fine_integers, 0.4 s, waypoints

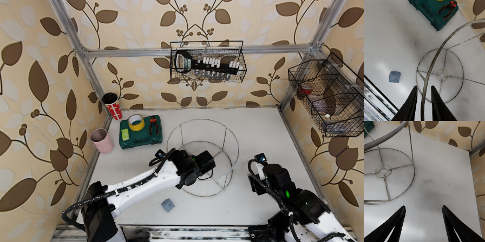R 197 -271 155, 75 0 -66, 15 -97 17, 68. L 229 59 190, 51 19 -84, 67 -70 25, 23. Camera -107 42 879, 66 -3 -75, -9 -100 -4
19660,-27071,15530,27624,3224,12463,6820,22935,5922,18980,27191,12099,8848,2287

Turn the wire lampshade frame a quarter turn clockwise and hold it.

19668,-27054,15522,27625,3226,12463,6768,22931,6055,19258,27206,11911,8908,0
